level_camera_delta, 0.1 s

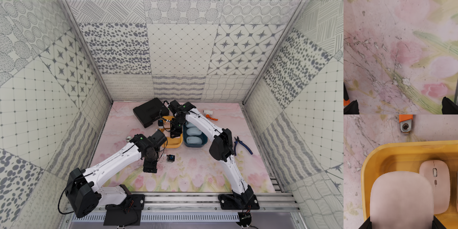R 8 767 469, -33 94 -5, 2 6 100, 56. L -88 747 279, 9 99 10, -9 11 -99, 92. Camera 883, 1 78 63, 100 -1 0

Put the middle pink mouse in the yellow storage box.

R492503495498496503496 L500500500500500500501
